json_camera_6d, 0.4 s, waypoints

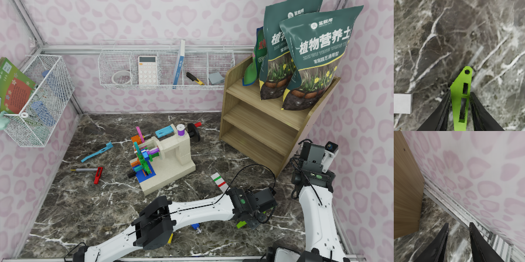R 432 149 774, 69 9 72, 62 45 -65, 37. L 214 316 853, 37 40 84, 58 61 -54, 31. Camera 879, -1 -64 -77
{"right": {"position": [0.432, 0.149, 0.774], "rotation": [0.381, -0.890, -0.251, 0.616, 0.447, -0.648], "gripper": 0.037}, "left": {"position": [0.214, 0.316, 0.853], "rotation": [0.727, -0.687, 0.011, 0.582, 0.607, -0.542], "gripper": 0.031}}

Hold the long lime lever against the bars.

{"right": {"position": [0.432, 0.149, 0.774], "rotation": [0.382, -0.889, -0.252, 0.616, 0.449, -0.647], "gripper": 0.037}, "left": {"position": [0.208, 0.239, 0.814], "rotation": [0.490, -0.872, 0.004, 0.724, 0.404, -0.560], "gripper": 0.000}}
